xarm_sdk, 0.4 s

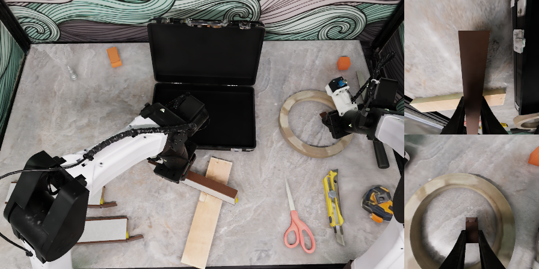R 448 -352 37, 52 20 -83, 37 -93 1, 20. L 280 56 65, -4 -11 -99, 90 -43 1, 22. Camera -1 7 840, 45 0 -89, 0 -100 0
right.set_servo_cartesian([448.2, -352.3, 37.0, 179.2, -34.1, 22.4])
right.set_gripper_position(179)
left.set_servo_cartesian([280.1, 56.2, 64.6, 179.3, 6.8, 64.4])
left.set_gripper_position(200)

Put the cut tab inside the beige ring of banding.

right.set_servo_cartesian([453.2, -355.4, 20.9, 178.9, -35.0, 21.6])
right.set_gripper_position(0)
left.set_servo_cartesian([279.0, 56.8, 58.8, 179.7, 4.8, 64.5])
left.set_gripper_position(0)
